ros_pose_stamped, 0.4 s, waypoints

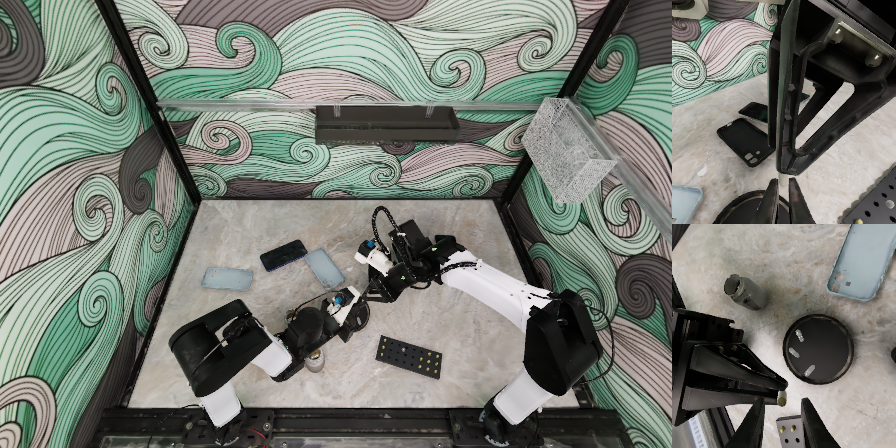R 271 -22 155, 1 63 -78, 75 -52 -41, 27. L 258 -1 128, 64 -75 -16, -76 -64 -3, 10. Camera -135 62 908, 64 0 -77, 0 -100 0
right_pose: {position: {x: 0.2715, y: -0.0217, z: 0.1554}, orientation: {x: -0.858, y: -0.389, z: -0.144, w: 0.302}}
right_gripper: {position: 0.0267}
left_pose: {position: {x: 0.2585, y: -0.0005, z: 0.1285}, orientation: {x: 0.687, y: -0.330, z: 0.592, w: 0.264}}
left_gripper: {position: 0.0096}

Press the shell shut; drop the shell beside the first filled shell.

right_pose: {position: {x: 0.2709, y: -0.0245, z: 0.1780}, orientation: {x: -0.851, y: -0.389, z: -0.176, w: 0.304}}
right_gripper: {position: 0.0276}
left_pose: {position: {x: 0.2576, y: 0.0012, z: 0.1168}, orientation: {x: 0.698, y: -0.336, z: 0.577, w: 0.257}}
left_gripper: {position: 0.0070}
